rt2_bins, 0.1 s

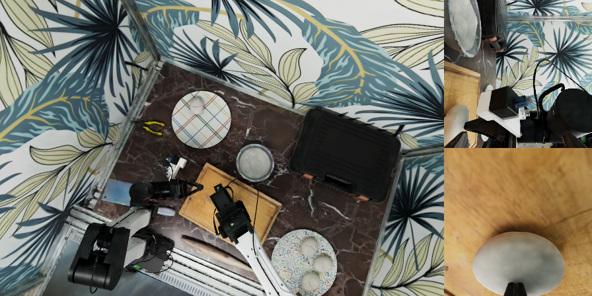R 239 58 64, -2 -1 -100, 78 -62 -1, 0. L 279 203 152, 46 -89 -1, 1 0 100, 79. Camera 331 141 909, 14 6 -99, 42 -91 0

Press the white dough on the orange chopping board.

0 128 128 135 128 128 128 255 128 128 128 128 128 128 33
